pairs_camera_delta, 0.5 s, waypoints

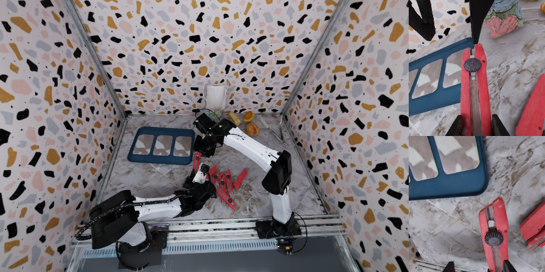R -31 81 821, -42 46 78, 87 45 20, 43. L -42 173 819, -4 -52 85, 90 35 25, 28. Camera 882, 3 -62 -79

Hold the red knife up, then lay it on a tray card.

R: position x=+2 y=+21 z=+23 rotation rx=-17.2 ry=+19.6 rz=+25.7 grip=-1 | L: position x=+0 y=-1 z=-1 rotation rx=+0.2 ry=+0.3 rz=-0.1 grip=-28
